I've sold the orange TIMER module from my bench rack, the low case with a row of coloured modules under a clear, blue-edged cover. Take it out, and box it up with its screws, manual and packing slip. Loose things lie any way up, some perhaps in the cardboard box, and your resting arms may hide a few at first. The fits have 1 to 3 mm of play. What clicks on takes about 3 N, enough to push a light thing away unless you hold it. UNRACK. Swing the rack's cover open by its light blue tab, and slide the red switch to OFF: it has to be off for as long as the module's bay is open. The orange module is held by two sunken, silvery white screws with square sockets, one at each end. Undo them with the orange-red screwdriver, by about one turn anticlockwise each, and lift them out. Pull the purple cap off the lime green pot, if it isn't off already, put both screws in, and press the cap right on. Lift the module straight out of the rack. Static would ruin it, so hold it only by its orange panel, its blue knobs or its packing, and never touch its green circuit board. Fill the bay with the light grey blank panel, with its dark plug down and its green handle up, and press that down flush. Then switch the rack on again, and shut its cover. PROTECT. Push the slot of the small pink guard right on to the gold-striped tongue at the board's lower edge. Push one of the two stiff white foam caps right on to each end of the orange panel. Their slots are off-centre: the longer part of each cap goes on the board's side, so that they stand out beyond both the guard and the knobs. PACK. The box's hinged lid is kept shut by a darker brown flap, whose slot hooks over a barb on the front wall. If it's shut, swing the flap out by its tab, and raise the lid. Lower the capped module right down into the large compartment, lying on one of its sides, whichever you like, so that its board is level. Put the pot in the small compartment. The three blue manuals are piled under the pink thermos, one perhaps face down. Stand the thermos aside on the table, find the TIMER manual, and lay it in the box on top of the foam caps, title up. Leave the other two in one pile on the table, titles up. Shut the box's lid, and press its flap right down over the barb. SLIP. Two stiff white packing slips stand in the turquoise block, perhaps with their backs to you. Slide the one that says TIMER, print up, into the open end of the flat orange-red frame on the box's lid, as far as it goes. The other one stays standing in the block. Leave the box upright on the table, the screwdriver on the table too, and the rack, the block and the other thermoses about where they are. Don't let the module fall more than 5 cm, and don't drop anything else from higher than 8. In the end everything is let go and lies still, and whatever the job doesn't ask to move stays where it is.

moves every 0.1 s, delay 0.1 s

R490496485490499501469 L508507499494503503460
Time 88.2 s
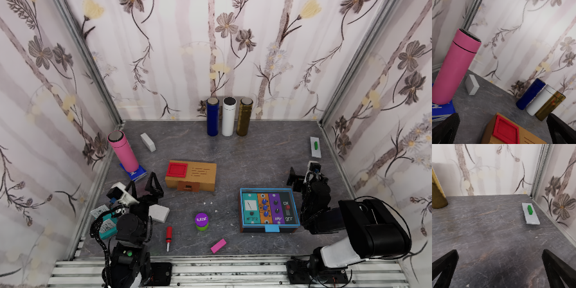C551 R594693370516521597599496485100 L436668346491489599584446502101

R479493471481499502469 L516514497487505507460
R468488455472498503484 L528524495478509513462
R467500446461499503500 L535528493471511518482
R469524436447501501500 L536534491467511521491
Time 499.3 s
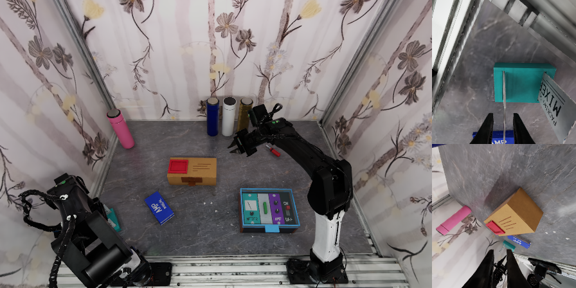C551 R515676383436575516546554429016 L399700315500600499445501583024

hold
hold
hold
R500500500500500500512 L500500499500500499477
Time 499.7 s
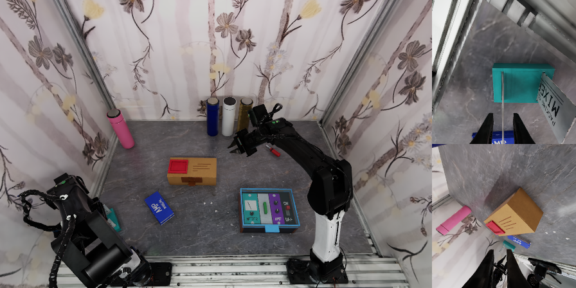C551 R515676383436575516546554429016 L398700315499600499445500584024

R500500500500500500512 L500500500500500499477
R500500500500500500507 L500500500500499499492
hold
hold
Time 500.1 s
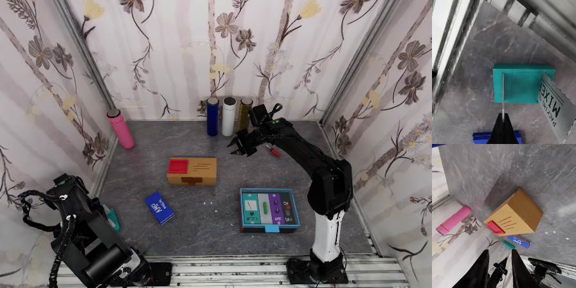C551 R515676383436575516546554429028 L398700315500600499445501584001

hold
L501496501
L501492501
L501484501
L501476501
L504469502502503501500
L507465504503506501500
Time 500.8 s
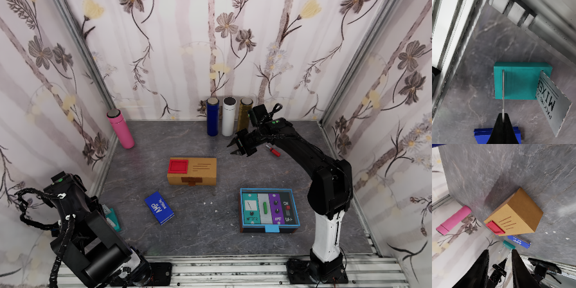C551 R515676383436575516546554429028 L398696315500600498445502584001

L520470511506518504500
L532475517510530506500
L542481521512539508500
L544486521512541508500
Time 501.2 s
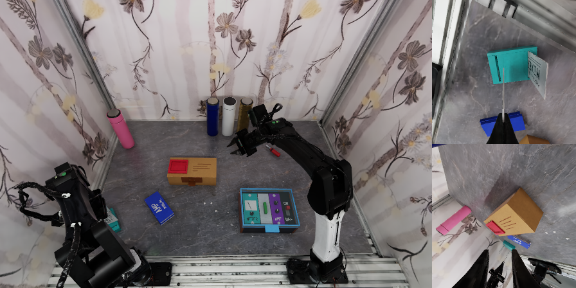C551 R515676383436575516546554429028 L403689319496600505462494592001

L542490523512542509500
L540490525513542510500
L538490527514542511500
L537489528515541512500
